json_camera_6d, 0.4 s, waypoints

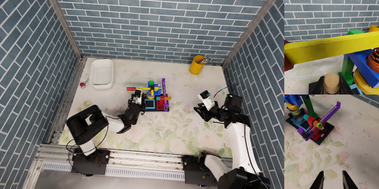R 306 71 813, -47 -17 87, 79 -51 32, 31. L -10 3 895, 25 -74 63, 97 22 -12, 26. Camera 911, 2 -51 -86
{"right": {"position": [0.306, 0.071, 0.813], "rotation": [-0.392, -0.841, -0.374, 0.793, -0.515, 0.325], "gripper": 0.031}, "left": {"position": [-0.010, 0.003, 0.895], "rotation": [0.052, -0.635, -0.770, 0.967, 0.224, -0.119], "gripper": 0.026}}

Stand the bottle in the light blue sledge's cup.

{"right": {"position": [0.306, 0.071, 0.813], "rotation": [-0.392, -0.841, -0.373, 0.793, -0.515, 0.326], "gripper": 0.031}, "left": {"position": [-0.004, 0.008, 0.896], "rotation": [0.083, -0.687, -0.722, 0.969, 0.226, -0.104], "gripper": 0.015}}
